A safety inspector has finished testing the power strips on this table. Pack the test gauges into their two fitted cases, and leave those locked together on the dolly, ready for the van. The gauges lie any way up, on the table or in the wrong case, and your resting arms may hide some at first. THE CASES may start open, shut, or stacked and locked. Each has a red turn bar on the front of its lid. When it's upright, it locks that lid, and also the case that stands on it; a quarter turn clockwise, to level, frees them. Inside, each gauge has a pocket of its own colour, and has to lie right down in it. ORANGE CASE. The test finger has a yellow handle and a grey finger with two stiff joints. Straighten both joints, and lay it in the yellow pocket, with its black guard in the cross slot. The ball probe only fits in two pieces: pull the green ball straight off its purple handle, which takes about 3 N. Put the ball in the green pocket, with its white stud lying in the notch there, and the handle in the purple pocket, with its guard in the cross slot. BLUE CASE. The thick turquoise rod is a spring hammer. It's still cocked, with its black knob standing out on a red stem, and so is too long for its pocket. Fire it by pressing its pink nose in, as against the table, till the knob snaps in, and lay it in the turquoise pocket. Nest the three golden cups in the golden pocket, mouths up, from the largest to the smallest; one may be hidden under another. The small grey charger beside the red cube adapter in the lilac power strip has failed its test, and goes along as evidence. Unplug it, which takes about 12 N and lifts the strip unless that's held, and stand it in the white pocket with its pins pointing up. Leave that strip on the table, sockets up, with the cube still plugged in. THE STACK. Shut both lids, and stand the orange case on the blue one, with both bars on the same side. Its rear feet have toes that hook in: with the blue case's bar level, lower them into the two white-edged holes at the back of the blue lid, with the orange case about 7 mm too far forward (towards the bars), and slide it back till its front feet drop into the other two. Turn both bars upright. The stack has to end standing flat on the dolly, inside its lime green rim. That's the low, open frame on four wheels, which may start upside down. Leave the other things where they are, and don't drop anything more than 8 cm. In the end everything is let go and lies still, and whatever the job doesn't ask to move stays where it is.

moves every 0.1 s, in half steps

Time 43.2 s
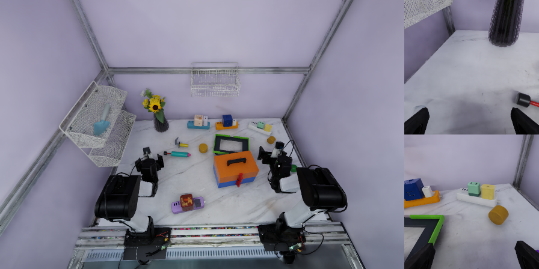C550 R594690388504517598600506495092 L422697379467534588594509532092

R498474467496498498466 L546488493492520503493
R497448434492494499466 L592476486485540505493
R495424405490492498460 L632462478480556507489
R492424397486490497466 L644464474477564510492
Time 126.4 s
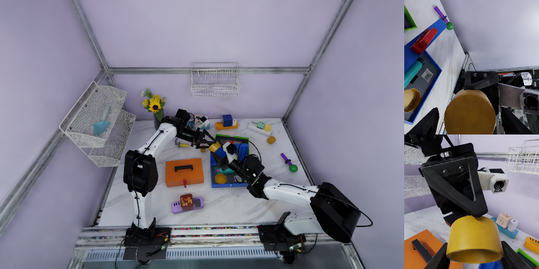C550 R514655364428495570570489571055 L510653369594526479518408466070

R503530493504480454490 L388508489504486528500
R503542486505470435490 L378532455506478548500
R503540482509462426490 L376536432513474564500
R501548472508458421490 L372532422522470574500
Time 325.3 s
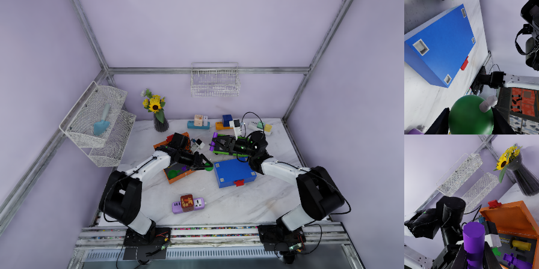C550 R510649372405492530517567572018 L507675350589544492541412476045

R500504500
R500504500
R501504498 L502496501
R499506497 L502496501
R500506500 L502496501
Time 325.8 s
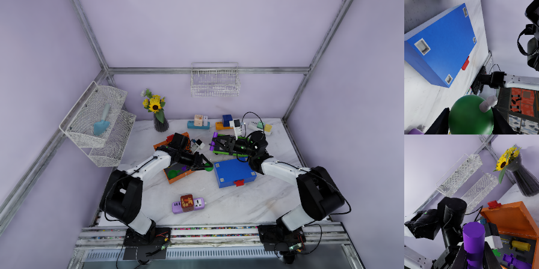C550 R510649372405492530517567572018 L507675351589545492542412476045

R498506499 L502496501
R498506499 L502496501
R509510499480512492490 L467510506504506521490
R518514499462526487490 L435524512509510547490
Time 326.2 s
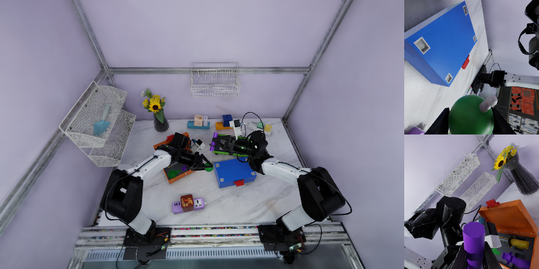C550 R511649373406495533521569569018 L507675351588547490544414475045

R520524499447540481490 L405536515511514567490
R516542502437546479490 L380550509512516583490
R510566508428548475490 L366564495508518592490
R511578515424552475490 L361570487506520595490
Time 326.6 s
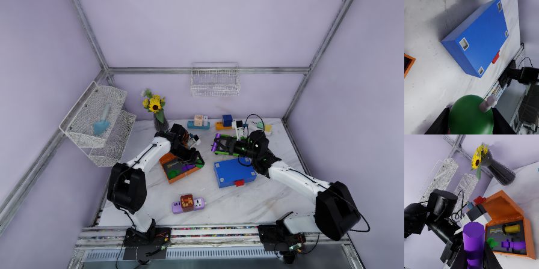C550 R513651371415514550539580545018 L494679356567573491567435464045

R518578514424554474490 L354566486506520597490
R522572509426556474490 L351558494506520597490
R524566505428556475490 L349552499508520598490
R524566503428556475490 L348548503508520598490
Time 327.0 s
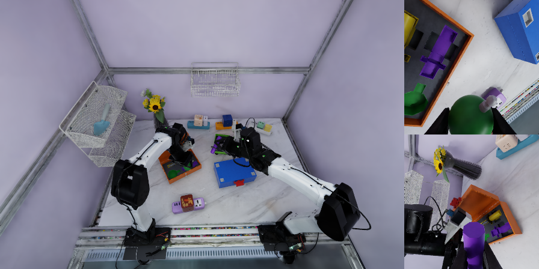C550 R515657372431540560555583507018 L478688357531595492583469455045

R523578501426558474490 L357546502506518591490
R524592499423558473490 L367542502507516585490
R527596492423556471490 L394542500503514566490
R529590488423556471490 L414546493500510552490
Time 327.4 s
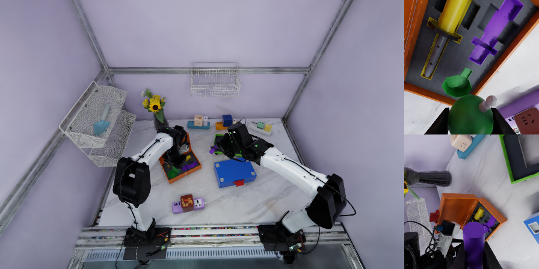C550 R517664373452566558560573466018 L464694359500600496586498449045

R530584484425556472490 L438552492498508536490
R530580480426556470490 L457554493498506525490
R532582474424556469490 L467538495499504519490
R532582470423556466490 L473522498500504517490
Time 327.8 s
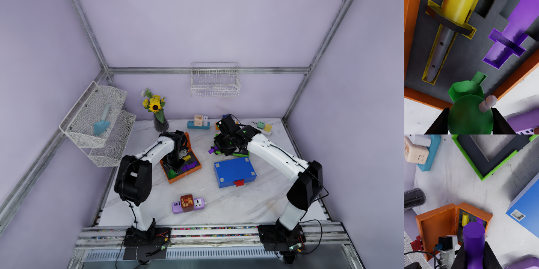C550 R518670373472586543553551432018 L460701359492600496585504448045

R531570465441542474490 L474508496498502514490
R530556465459526479490 L473504491497502514490
R530540465474516483490 L475504488494502515490
R518528477483510489490 L474504485494502515490
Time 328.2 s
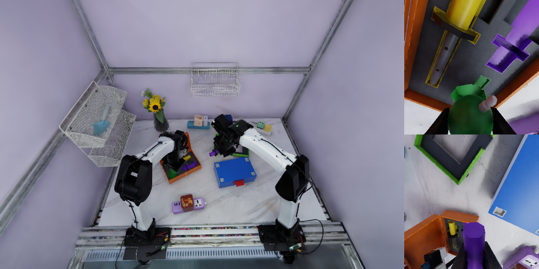C550 R520675370483594530547535419018 L460702360491600497585507447045

R510522485489506491490 L478504485495502513490
R508520490490506492490 L483502484494502509490
R505518493492504493490 L487500488495502507490
R503516497495502496490 L494498493
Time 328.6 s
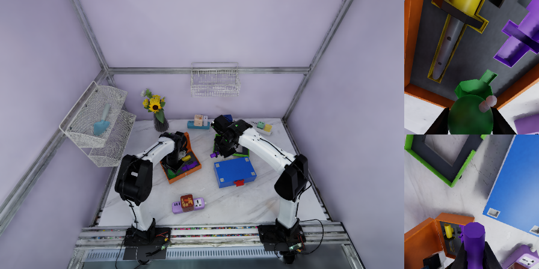C550 R521676369486595527546530417018 L457702358486599495584510446045

R501512498 L497498497
R501504498
R501504498
R501504498
R501504498
R501504498
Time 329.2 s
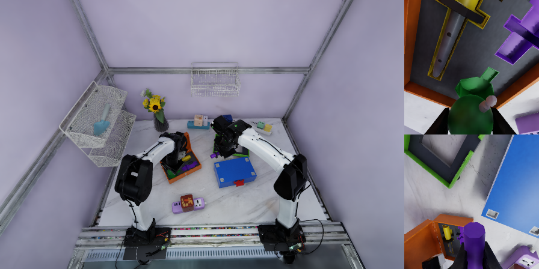C550 R522677369487596526546529416018 L457702358485599495583510446045

hold
hold
hold
R497498501
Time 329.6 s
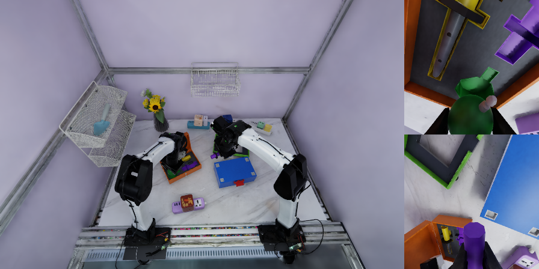C550 R522678369487596526546529416018 L457702358485599495583510446045

R497496501
R497496501
hold
L502508501
L503516499
L503522499499500502490
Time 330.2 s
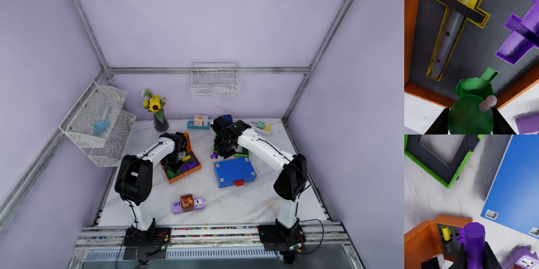C550 R522678369487596526546529416018 L457703358485599494583510446045

L502524501
L503520503
L503524503
L503526503498500504490
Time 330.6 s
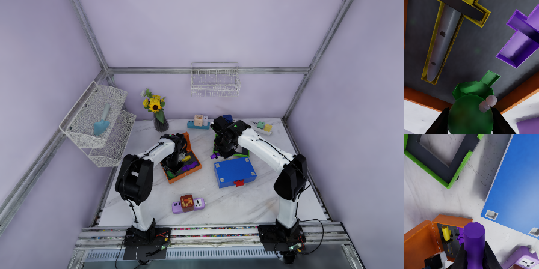C550 R522678369487596526546529416018 L457705357485599494583510446045

L503526503
L503520503
L501512503
L501508503
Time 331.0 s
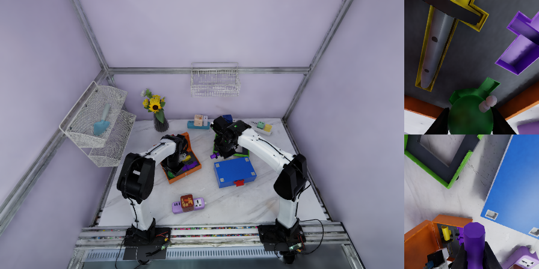C550 R522678369487596526546529416018 L457707357484599493583509445045

L501508503
L499508502
L499508502
L497506501
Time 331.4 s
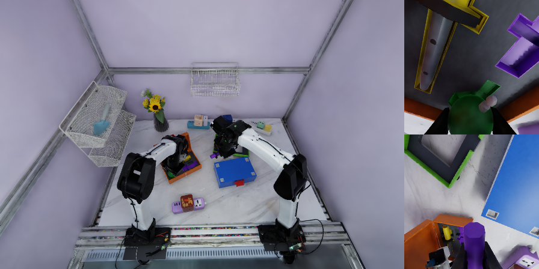C550 R521677369487596526546529416018 L457708358484598493583510445045

hold
hold
hold
hold
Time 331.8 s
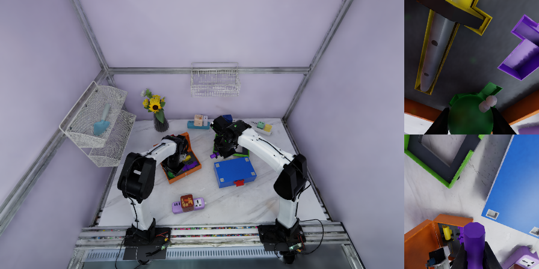C550 R521677369487596526546529416018 L457708358483598494583511446045

L501500498500502500514
L500500500500502500506
hold
hold
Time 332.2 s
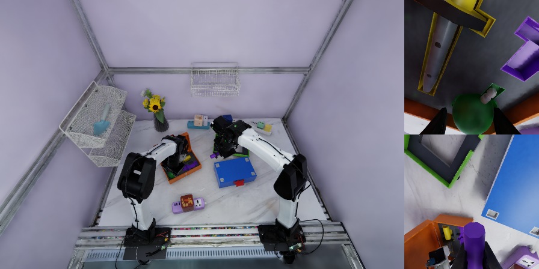C550 R521677369487596526546529416018 L457708358483598494583511446051

hold
hold
L502476496
L502454496
R480510501 L499432493506494496500
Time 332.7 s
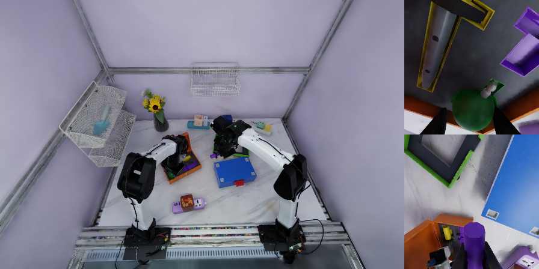C550 R521677369486596526546530416018 L456707357482598492583511445051

R458522502 L496416494514488493500
R420542504504500502490 L483410482529474486500
R393566508 L476410475541462480500
R378580513504504502490 L467420465548450477500
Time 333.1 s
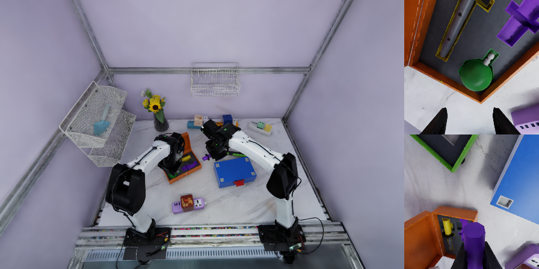C550 R509682368485595527549531418018 L454695353487599504588513455051

R372578517507508505490 L461428469552444474500
R382572519509510506490 L464434477555440471500
R390566520509510506490 L466434482558440470500
R418562521507508503490 L466432482558440470500
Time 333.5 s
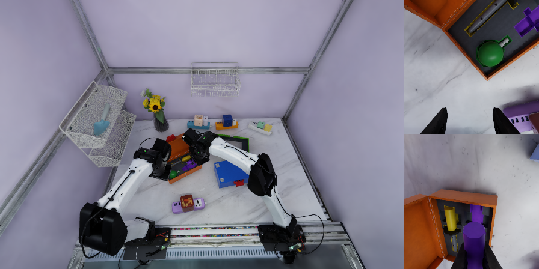C550 R488693369483594530548535420018 L447686345495597526598510483051

R446564517506508502490 L466430484560440470500
R479564513503508499490 L477448497544456477500
R494562515503508499490 L488466508528472485500
R502554512501506498490 L494482519515484491500
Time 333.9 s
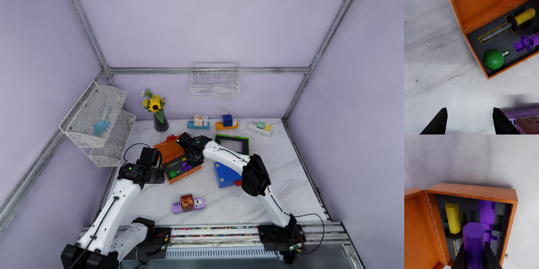C550 R483699370482593532546537420018 L444679341497591542600502503051

R504548506499504497490 L496488520510490496500
R504534506 L496488520510492496500
R505532504 L497486518510494496500
R507530503498504495490 L496488516510494497500
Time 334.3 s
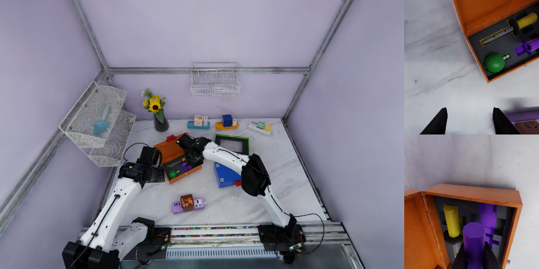C550 R483700370481592533546538420018 L444679343497590543600500506051

R510532502496504494490 L498490510507496499500
R508528501498504495490 L500492504
R508522501498502495490 L499494502
R506514500 L500496500
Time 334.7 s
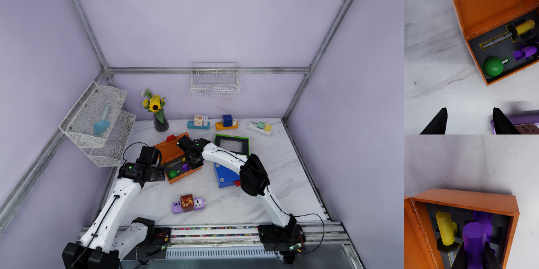C550 R484704370483593532546536419018 L444678344497589545600499507051

R501504503
hold
hold
hold
R498502499
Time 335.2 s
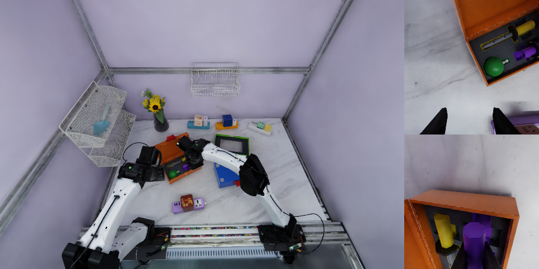C550 R484704370484593532546536419018 L444678344497589546600500508051

R494508498
R496508498
R497506501
R498504499
hold
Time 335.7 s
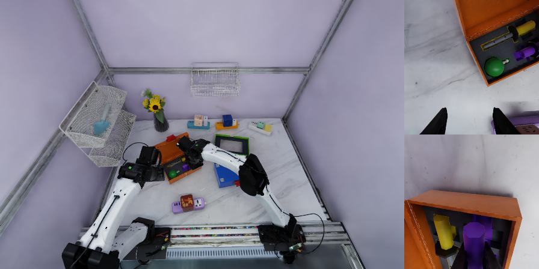C550 R483705371484593532546536419018 L443678344497589546600500508051

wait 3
R497502497
R495504496
R496504494
R496504494
R496504494
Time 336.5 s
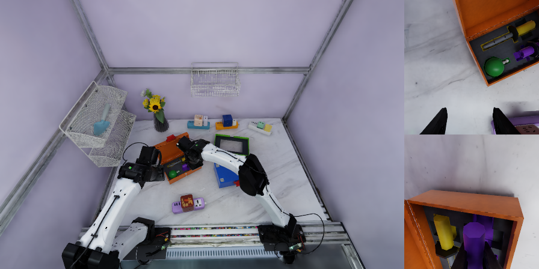C550 R483705370484593532545536419018 L443678344497589546600500508051

R498504495
R498504495
R498504495
R500504496
R500504496
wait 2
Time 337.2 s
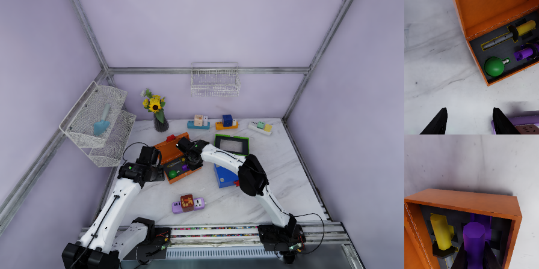C550 R483706370484593532546536419018 L443678344497589545600500508051

hold
R502502501
R502506501
R502508501
R499508502
R498504504
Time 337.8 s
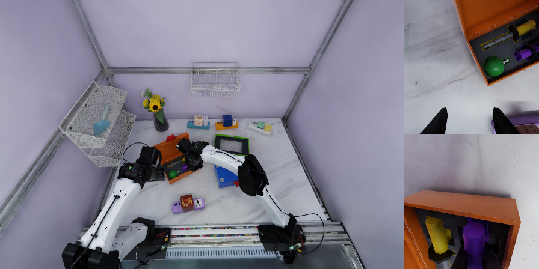C550 R483707370484593532546536419018 L443678344497589545600500508051

hold
hold
hold
hold
R502506501
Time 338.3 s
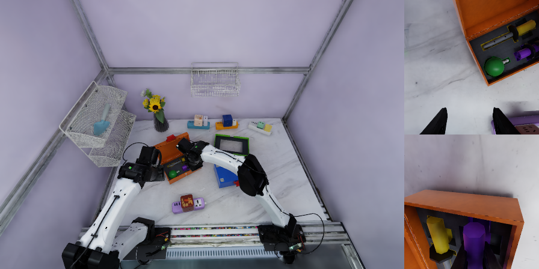C550 R483707370484593532546536419018 L443678344497589545600500508051

R504512502
R504512502
R501508503
R498502506501502503514
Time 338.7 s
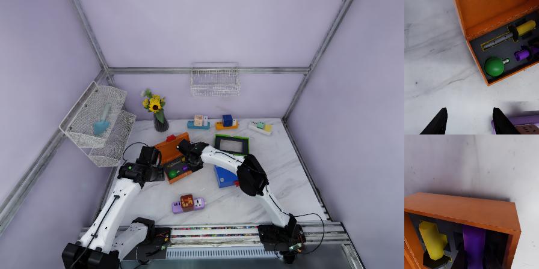C550 R483709370484593532546536419018 L443678344497589545600500508051

R498500506501502503509
R500500504499502502507
hold
R504500502
